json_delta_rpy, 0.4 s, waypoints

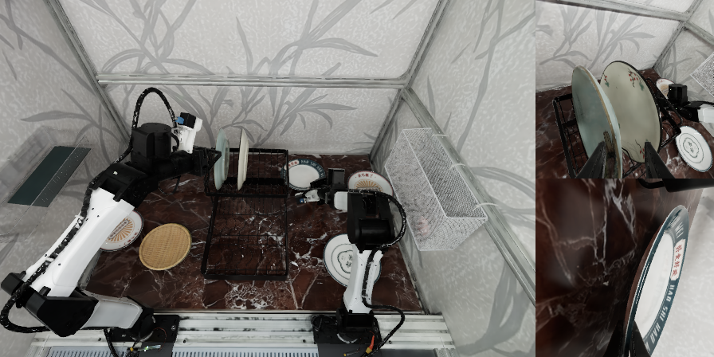R 525 -255 28, 69 33 -65, 59 27 76, 6. L 361 92 393, 72 -56 -41, -48 -83 30, 35. Camera -128 -59 883, 64 0 -77, 1 -100 1

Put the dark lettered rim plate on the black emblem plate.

{"right": {"position": {"x": -12.6, "y": -7.5, "z": 45.9}, "rotation": {"roll": 0.4, "pitch": 0.9, "yaw": -2.4}, "grip": 0.00}, "left": {"position": {"x": -47.6, "y": 78.7, "z": -50.8}, "rotation": {"roll": -4.4, "pitch": 11.0, "yaw": 12.3}, "grip": 0.38}}
